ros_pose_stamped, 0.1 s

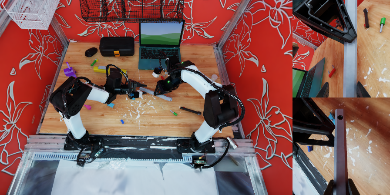R 260 -89 118, -12 57 -81, 46 -70 -55, 19. L 295 -18 98, 16 -95 -25, -70 7 -71, 41. Camera -154 -33 869, 46 0 -89, 2 -100 1
right_pose: {position: {x: 0.2596, y: -0.0888, z: 0.1179}, orientation: {x: -0.920, y: -0.245, z: -0.016, w: 0.304}}
right_gripper: {position: 0.0190}
left_pose: {position: {x: 0.2952, y: -0.0182, z: 0.0982}, orientation: {x: 0.348, y: -0.710, z: 0.587, w: 0.174}}
left_gripper: {position: 0.0406}

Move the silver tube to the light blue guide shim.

right_pose: {position: {x: 0.2613, y: -0.0869, z: 0.1164}, orientation: {x: -0.916, y: -0.266, z: -0.042, w: 0.296}}
right_gripper: {position: 0.0132}
left_pose: {position: {x: 0.2800, y: 0.0220, z: 0.0970}, orientation: {x: 0.357, y: -0.727, z: 0.561, w: 0.172}}
left_gripper: {position: 0.0411}
